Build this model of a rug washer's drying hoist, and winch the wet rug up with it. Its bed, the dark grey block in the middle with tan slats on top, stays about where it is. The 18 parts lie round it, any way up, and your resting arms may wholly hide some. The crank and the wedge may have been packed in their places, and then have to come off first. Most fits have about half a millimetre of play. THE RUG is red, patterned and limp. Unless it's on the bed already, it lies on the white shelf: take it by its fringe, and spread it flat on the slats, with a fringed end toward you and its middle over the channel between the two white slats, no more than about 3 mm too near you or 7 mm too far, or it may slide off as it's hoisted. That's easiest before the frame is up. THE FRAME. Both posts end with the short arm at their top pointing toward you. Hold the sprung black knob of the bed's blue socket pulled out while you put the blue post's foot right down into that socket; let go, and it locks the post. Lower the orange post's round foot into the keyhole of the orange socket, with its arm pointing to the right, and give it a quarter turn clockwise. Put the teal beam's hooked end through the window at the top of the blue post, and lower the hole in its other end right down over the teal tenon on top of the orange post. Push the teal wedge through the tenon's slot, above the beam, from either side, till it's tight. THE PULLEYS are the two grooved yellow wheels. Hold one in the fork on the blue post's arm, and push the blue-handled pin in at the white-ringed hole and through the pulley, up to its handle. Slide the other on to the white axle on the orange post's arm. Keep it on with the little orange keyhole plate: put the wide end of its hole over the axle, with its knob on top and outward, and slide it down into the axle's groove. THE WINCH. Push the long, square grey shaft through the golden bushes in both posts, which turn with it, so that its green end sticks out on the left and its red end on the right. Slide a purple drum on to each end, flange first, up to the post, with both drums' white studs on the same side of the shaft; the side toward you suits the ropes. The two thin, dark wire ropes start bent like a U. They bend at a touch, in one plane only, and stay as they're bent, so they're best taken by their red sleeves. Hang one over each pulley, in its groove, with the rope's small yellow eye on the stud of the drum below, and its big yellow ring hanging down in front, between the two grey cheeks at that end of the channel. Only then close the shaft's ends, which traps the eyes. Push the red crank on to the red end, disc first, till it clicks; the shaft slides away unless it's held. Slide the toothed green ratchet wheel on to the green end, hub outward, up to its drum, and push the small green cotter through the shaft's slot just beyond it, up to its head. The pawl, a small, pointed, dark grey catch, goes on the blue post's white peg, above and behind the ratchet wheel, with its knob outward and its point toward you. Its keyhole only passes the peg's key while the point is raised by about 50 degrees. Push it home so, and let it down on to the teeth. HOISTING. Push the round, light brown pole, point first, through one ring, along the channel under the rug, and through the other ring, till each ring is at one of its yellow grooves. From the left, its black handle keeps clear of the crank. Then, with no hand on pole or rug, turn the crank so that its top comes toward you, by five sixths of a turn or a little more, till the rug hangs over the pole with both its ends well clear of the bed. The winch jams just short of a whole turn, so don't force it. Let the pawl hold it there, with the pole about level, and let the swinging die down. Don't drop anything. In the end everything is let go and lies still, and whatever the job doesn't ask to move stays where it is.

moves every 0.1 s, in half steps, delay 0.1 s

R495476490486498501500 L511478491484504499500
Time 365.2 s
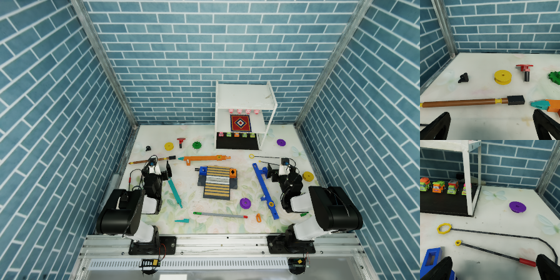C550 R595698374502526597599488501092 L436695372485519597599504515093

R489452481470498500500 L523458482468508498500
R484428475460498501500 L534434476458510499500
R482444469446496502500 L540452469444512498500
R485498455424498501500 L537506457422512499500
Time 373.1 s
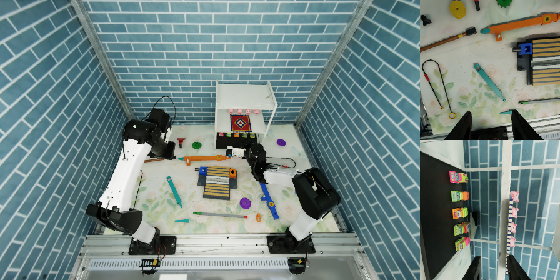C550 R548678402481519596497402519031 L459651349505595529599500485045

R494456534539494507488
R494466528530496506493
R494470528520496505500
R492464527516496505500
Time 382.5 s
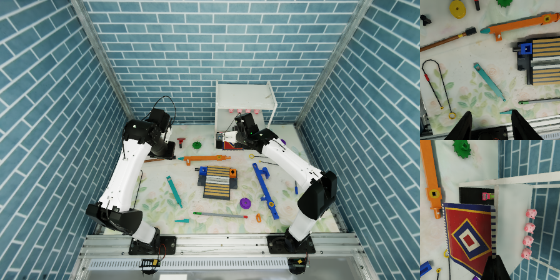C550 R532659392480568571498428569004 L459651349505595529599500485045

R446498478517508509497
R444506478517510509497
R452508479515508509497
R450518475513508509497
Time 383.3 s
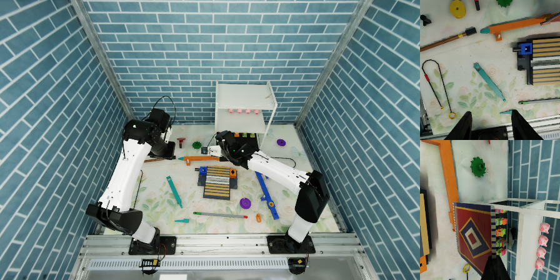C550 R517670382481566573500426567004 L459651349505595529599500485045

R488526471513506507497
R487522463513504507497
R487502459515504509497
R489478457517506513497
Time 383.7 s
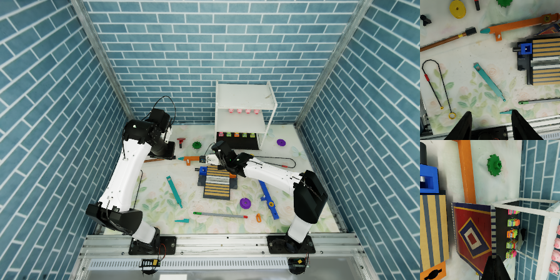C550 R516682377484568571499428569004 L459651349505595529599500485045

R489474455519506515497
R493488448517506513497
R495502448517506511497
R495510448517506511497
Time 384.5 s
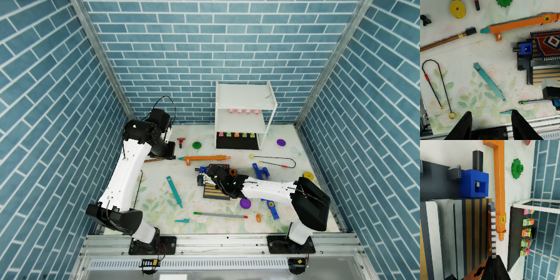C550 R514694360484564575499424565004 L459651349505595529599500485045

R495516448515504511497
R491514449513502511497
R491510457511502509497
R493512460509502507497
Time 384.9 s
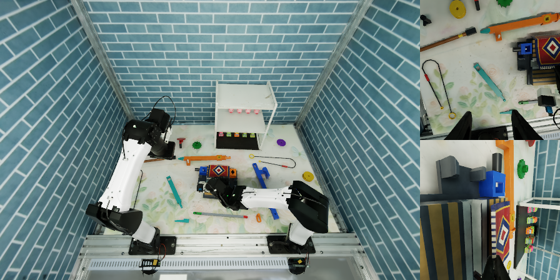C550 R514699353484560578502421561004 L459651349505595529599500485045

R493516460506500506497
R498520464506500502497
R500522470
R502516474
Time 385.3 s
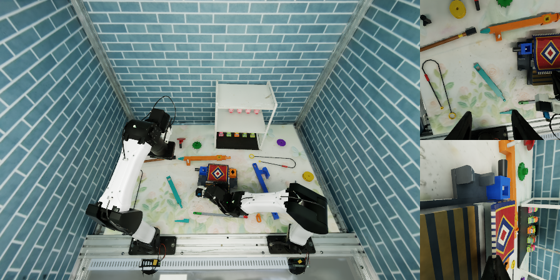C550 R512701348483558580504419559004 L459651349505595529599500485045

R504512476
R506512476
R506514474506500498497
R506514474506500498497
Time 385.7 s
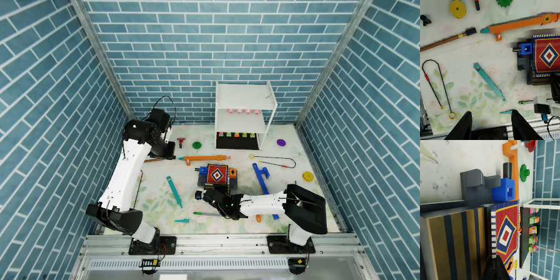C550 R511702346482557580505419559004 L459651349505595529599500485045

R509512477506500498497
R509508483
R509508487
R509506489
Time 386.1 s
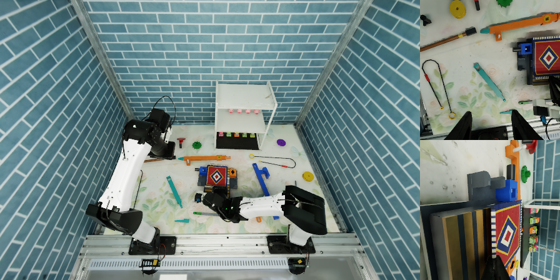C550 R511703344481556581505419558004 L459651349505595529599500485045

R511506489
R511506489
R509504491
R508502497
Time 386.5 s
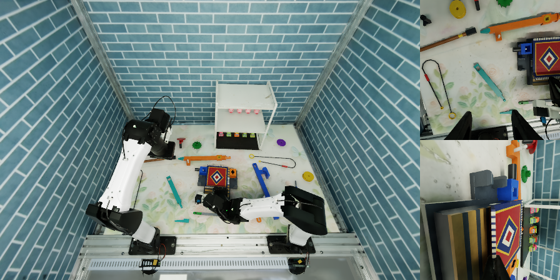C550 R511703343481555581505418557004 L459651349505595529599500485045

R506500500
R506500500
R506500500
R506500500
R504500500
R504500500
R504500500
R504500500
R504500500
R504500500
R504500500
R504500500
hold
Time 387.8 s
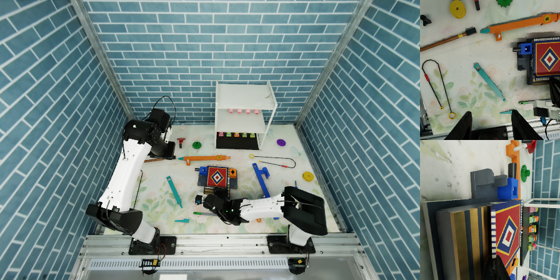C550 R512703342482555582505418556004 L459651349505595529599500485045

hold
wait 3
R502502496
R501504490
R501504488
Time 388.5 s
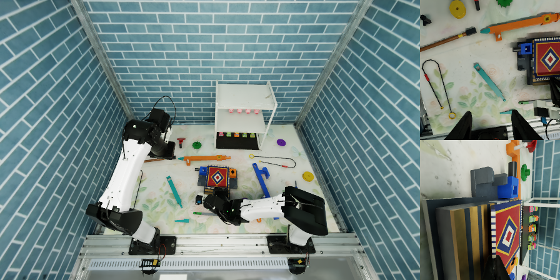C550 R512703342482555582504417556004 L459651349505595529599500485045

R501504488
R499504486
R497504488
R495504490
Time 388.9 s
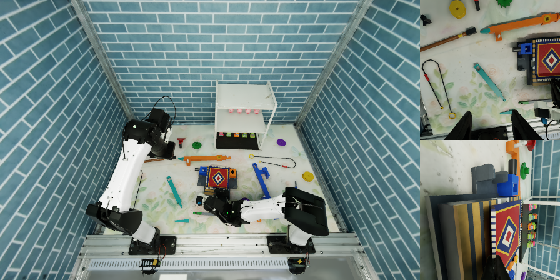C550 R513703341483554582505417555004 L459651349505595529599500485045

R495504492
R494504494
R494504494
R494504494
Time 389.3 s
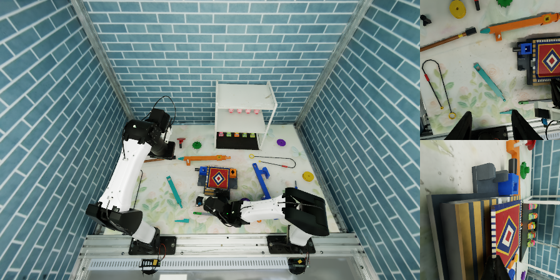C550 R513703341483554582505417555004 L459651349505595529599500485045

R494504494
R494504496
R496504496
R496504496
R496504496
R496504496
R496502496
R496502498
R496502498
R496502498
R496502498
R498502498
R498502498
R496502498
hold
R498502498
R496500496
R494500494
R494500494
R492500495
R494500496
R496500498
hold
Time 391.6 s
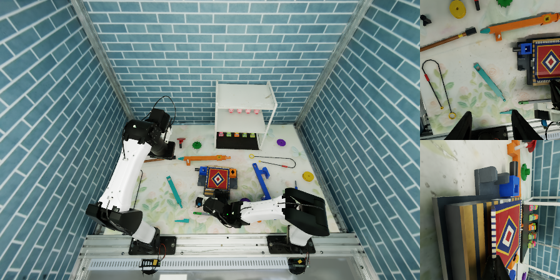C550 R512703340482554582505417556004 L459651349505595529599500485045

hold
hold
hold
hold
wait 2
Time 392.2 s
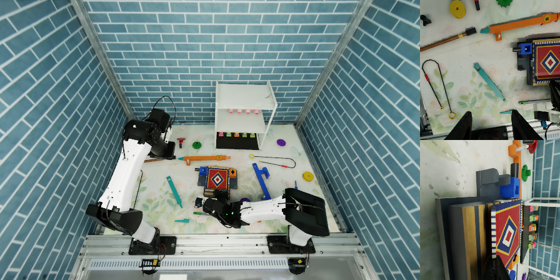C550 R512703339482555582504417556004 L459651349505595529599500485045

R500500502500502500514
R500500502500502500509
R500498502502502500506
R503490510504506504500
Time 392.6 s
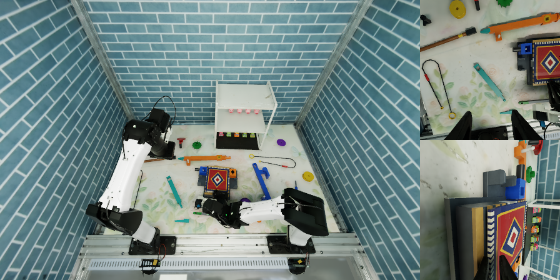C550 R512705338482557580502419558013 L459651349505595529599500485045

R503488510504506504500
R503490510504506504500
R503490510504504504500
R503490508504504504500
R501490508504504504500
R500486498504504504500
R499482490504504504500
R499474482
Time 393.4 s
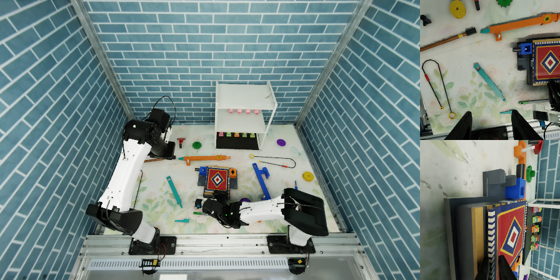C550 R512705338482557580503419558012 L459651349505595529599500485045

R498468474
R500456468
R504444464
R506452474
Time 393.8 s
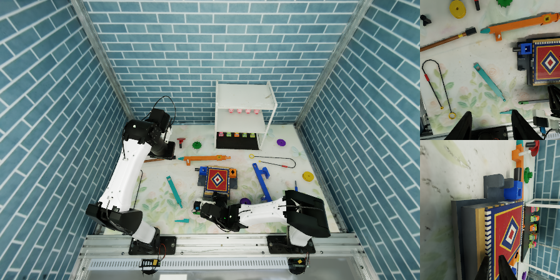C550 R510702334482556581503418557012 L459651349505595529599500485045

R509468487
R514484497
R512490499
R508488499
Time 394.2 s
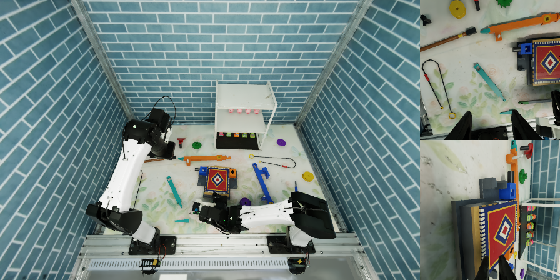C550 R510698332482556581504418557012 L459651349505595529599500485045

R506488500
R504488500
R502490500
R502494500
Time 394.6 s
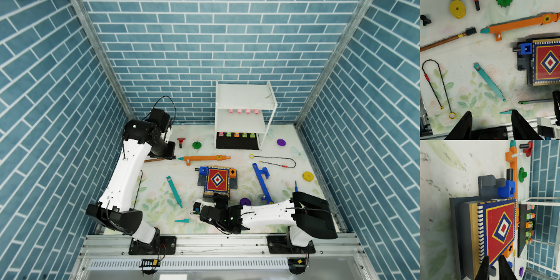C550 R511697332483555581504418557012 L459651349505595529599500485045

hold
hold
hold
R526506496495510508500
R552508493487520517500
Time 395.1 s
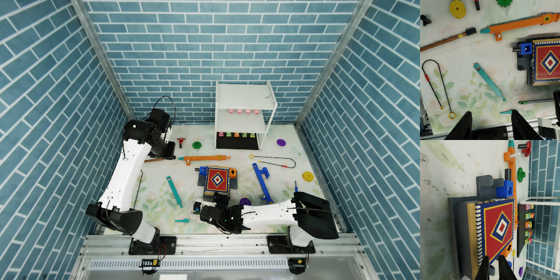C550 R511696332483555582505418557012 L459651349505595529599500485045

R576514491482530523500
R589524488478534524500
R591534486476536524500
R593540488472538524500
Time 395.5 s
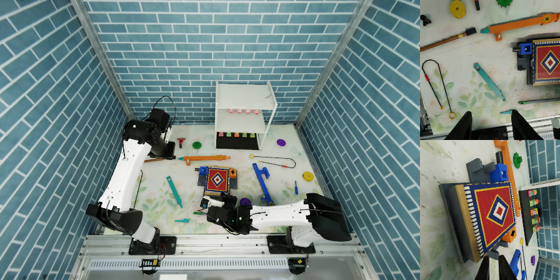C550 R521695330485557581523423559012 L459651349505595529599500485045

R595540488472538526535
R593538488472538528535
R593538484470538528518
R589538484470538526500
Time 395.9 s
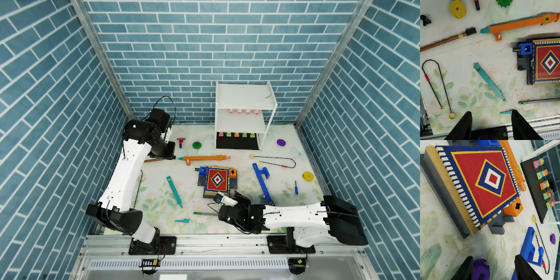C550 R534697329491563577546434560047 L459651349505595529599500485045

R589538482470536526500
R591540480470536524500
R591542478470536524500
R589542478468536524500
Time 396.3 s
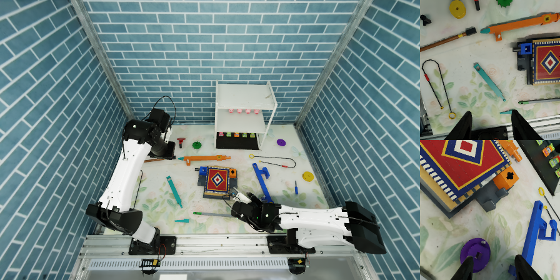C550 R548699328493570571567450555047 L459651349505595529599500485045

R589542476467534522500
R589542476467534522500
R586542472467532522500
R584542472465530522500
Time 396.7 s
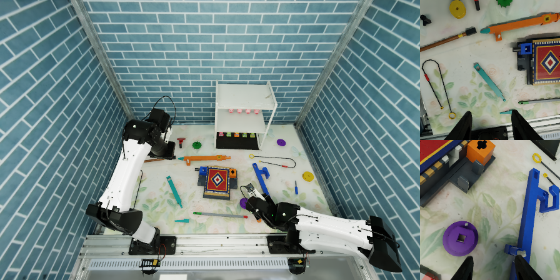C550 R561701326495576565584468544047 L459651349505595529599500485045

R576542471467526520500
R564542470469520518500
R548542467471512514500
R526540470474502506500
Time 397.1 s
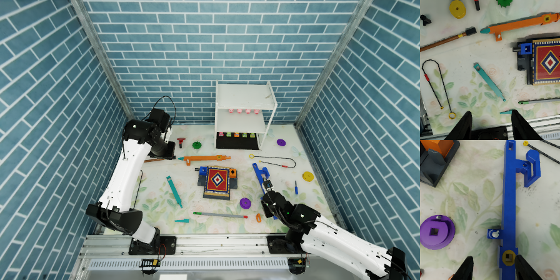C550 R574702325495580560595486527047 L459651349505595529599500485045

R518534473476498506500
R514530477478496505500
R519528481482500507500
R513528479482496505500
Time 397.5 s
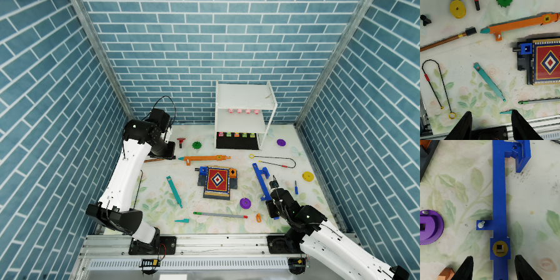C550 R579704324494583555597492521047 L459651349505595529599500485045

R509528479482496505500
R509526481484496505500
R509524481484496507500
R505524484486494507500
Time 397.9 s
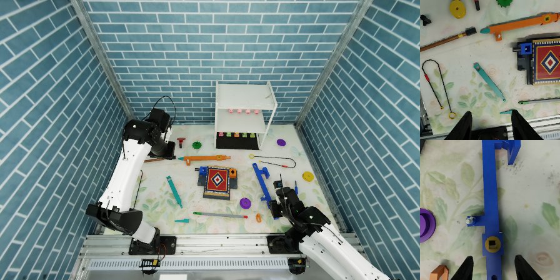C550 R582705323494585552598496517047 L459651349505595529599500485045

R497522484488492505500
R489522485490488503500
R489520487490490503500
R491520489490492503500
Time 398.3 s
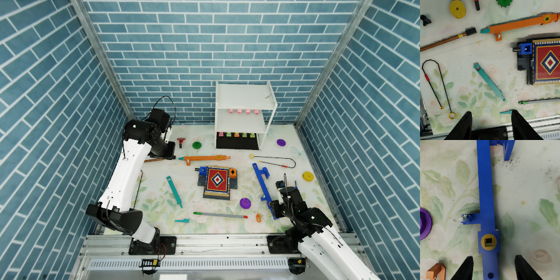C550 R583706322493586551599498516047 L459651349505595529599500485045

R491520489492492501500
R493516490492494501500
R496510494496496500500
R498504498
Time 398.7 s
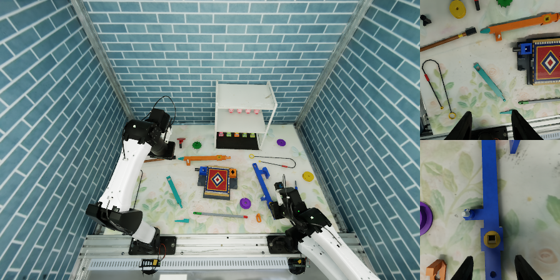C550 R583708321491587548598499519047 L459651349505595529599500485045

hold
hold
hold
hold
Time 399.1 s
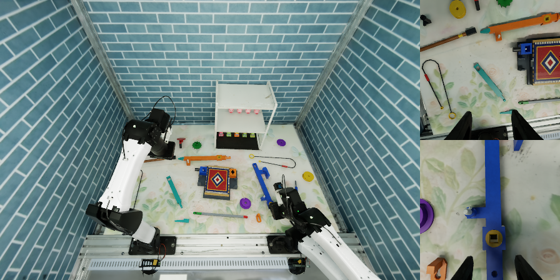C550 R582708320491588547598499521047 L459651349505595529599500485045

R499516510
R497530518
R498536524
R496526528
R492510531508500503500
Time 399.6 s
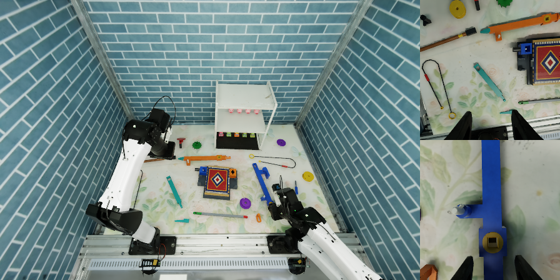C550 R583714321492590544598498520047 L459651349505595529599500485045

R490504531510500503500
R492504527508500503500
R494506524508500503500
R495508522506500504500
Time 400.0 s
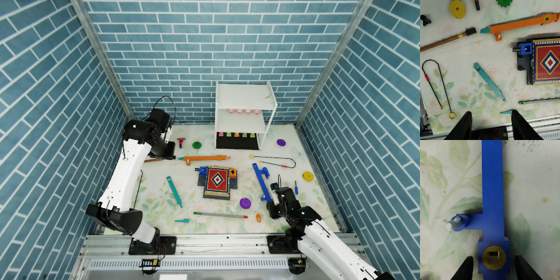C550 R582717323492589545598499521047 L459651349505595529599500485045

R495508522506500504500
R495504518506500502500
R495498516506500502500
R497498510
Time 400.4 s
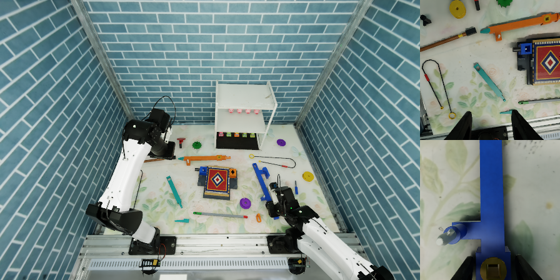C550 R582719325492588546598499520047 L459651349505595529599500485045

R497498508
R498498506
R498498506
R500498504
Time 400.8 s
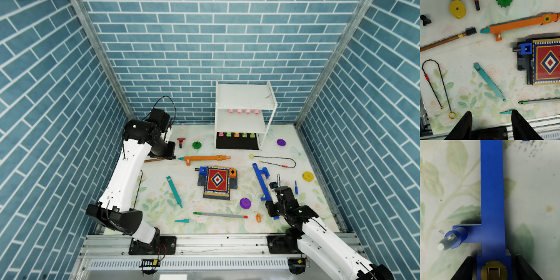C550 R582719326491588546598499520047 L459651349505595529599500485045

hold
hold
hold
R500498500500500500460
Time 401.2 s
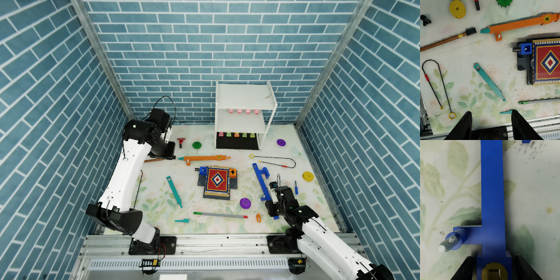C550 R581718326491588547598499520047 L459651349505595529599500485045

R500500500500500500460
R500500500500500500470
R500500500500500500469
R500500500500500500469
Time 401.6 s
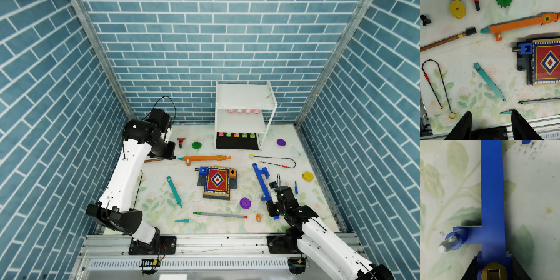C550 R581718326491588547598499520032 L459651349505595529599500485045

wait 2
R500484500
R500470500
R500446500
R498422504
R497430508
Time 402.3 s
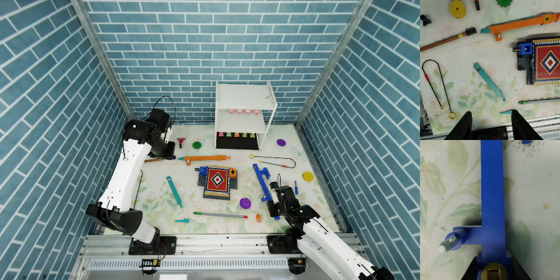C550 R582716325492589545598499521032 L459651349505595529599500485045

R497450510506502502490
R498474506
R498480504
R497478510506502502490
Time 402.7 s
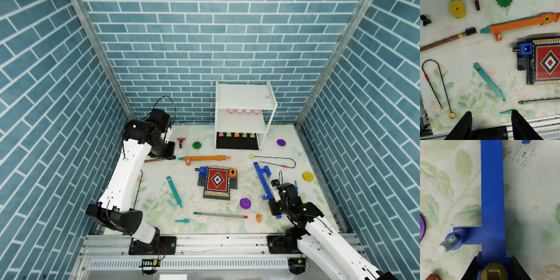C550 R582711325492589544598498521032 L459651349505595529599500485045

R497476514508502503490
R497476516508502503490
R497478516508502503490
R499488510
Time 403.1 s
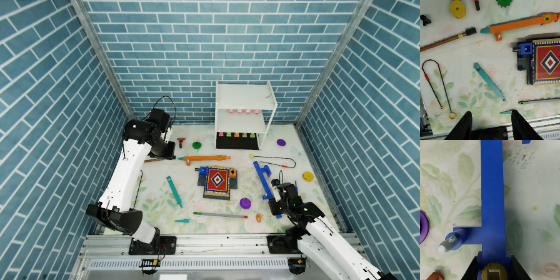C550 R581709325491589546598499521032 L459651349505595529599500485045

R500496506
hold
hold
hold
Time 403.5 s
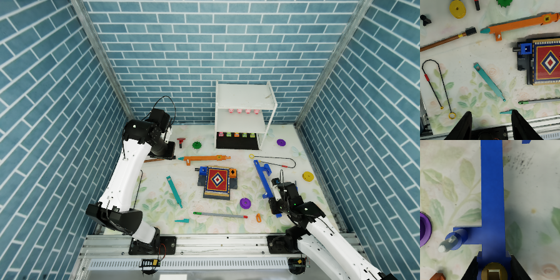C550 R581709326491588547598499521032 L459651349505595529599500485045

hold
hold
hold
hold
